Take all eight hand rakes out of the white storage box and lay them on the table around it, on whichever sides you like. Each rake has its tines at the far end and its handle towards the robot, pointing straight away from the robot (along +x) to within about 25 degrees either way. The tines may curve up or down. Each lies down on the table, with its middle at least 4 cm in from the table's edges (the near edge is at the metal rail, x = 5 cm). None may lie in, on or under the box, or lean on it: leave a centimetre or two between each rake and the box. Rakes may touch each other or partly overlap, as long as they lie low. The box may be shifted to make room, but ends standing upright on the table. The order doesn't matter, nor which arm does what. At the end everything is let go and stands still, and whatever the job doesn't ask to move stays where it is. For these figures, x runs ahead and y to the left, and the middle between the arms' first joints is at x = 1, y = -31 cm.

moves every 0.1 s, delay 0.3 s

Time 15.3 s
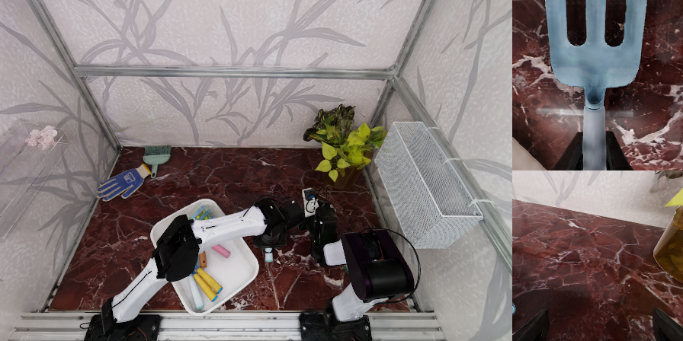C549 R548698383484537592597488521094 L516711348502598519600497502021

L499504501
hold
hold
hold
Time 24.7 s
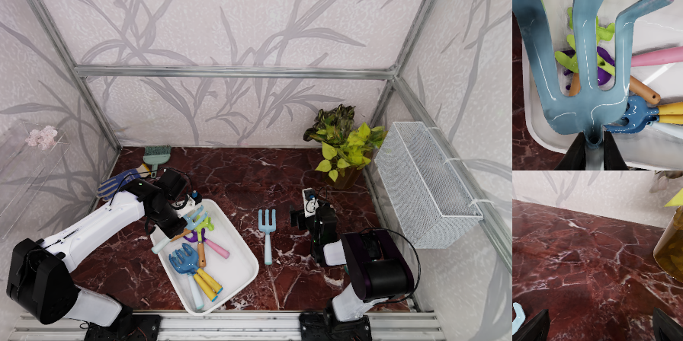C549 R548698383484537592597488521094 L443688347509599511572501431017

L500492502
L500494503
L501496503
L501497503
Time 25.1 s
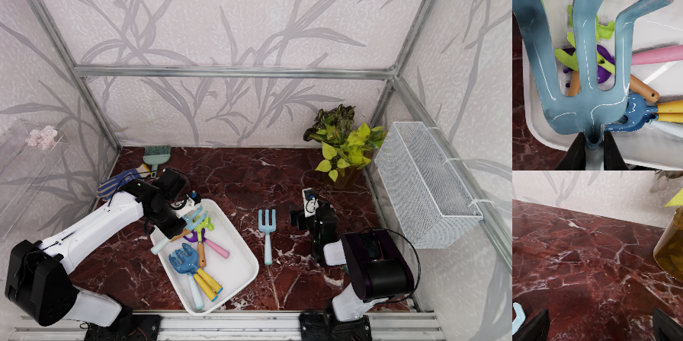C549 R548698383484537592597488521094 L442687346509599512573502431017

L501497502
L501498502
hold
hold
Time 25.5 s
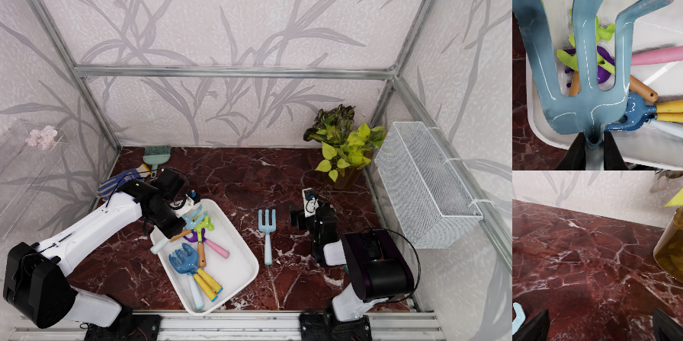C549 R548698383484537592597488521094 L443686347510599513573502431017

hold
L498500506499498499490
L496501512498495499490
L490502530495488496490
L484506544492482494490
L479510556489476493490
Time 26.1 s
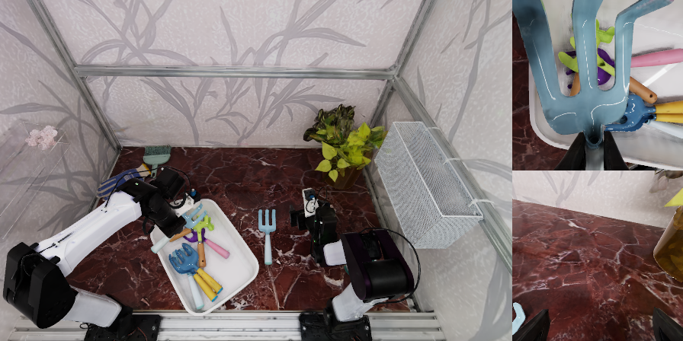C549 R548698383484537592597488521094 L443685348511598514574501432017

L479510559487474492490
L480509559486473491490
L480509557485472490490
L480510552483473491490
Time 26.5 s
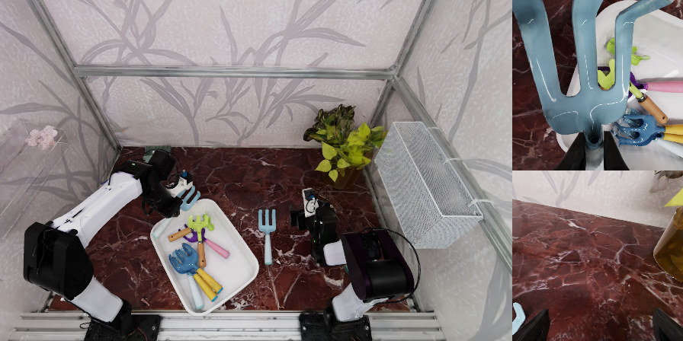C549 R548698383484537592597488521094 L436685367514598510587492452017

L481511548482473491490
L485520534482478493490
L489529520482482494490
L495547502483488496490
